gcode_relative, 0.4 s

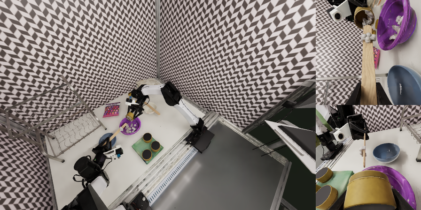R 404 -24 129, -27 92 -27, 94 20 -27, 62. L 351 183 138, 66 -72 -19, -24 3 -97, 19. Camera -33 141 765, 45 -45 -77, -71 -71 0

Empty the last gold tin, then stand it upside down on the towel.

T1 G91 G1 X3.1 Y-4.1 Z-12.4 A-24.5 B1.3 C-6.8 S21.6
T2 G91 G1 X-3.5 Y36.3 Z-17.0 A-1.7 B1.9 C3.2 S0.0
